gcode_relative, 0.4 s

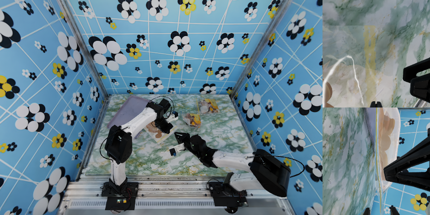R 275 -26 135, 74 59 -33, 23 24 94, 22. L 294 26 138, -8 -39 -92, -74 -60 32, 2. Camera -117 67 886, 63 0 -77, 0 -100 -1

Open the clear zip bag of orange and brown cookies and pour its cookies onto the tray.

T1 G91 G1 X-0.1 Y0.3 Z0.1 A0.0 B0.0 C0.0 S20.6
T2 G91 G1 X0.3 Y-0.2 Z0.0 A0.0 B0.0 C0.0 S0.0
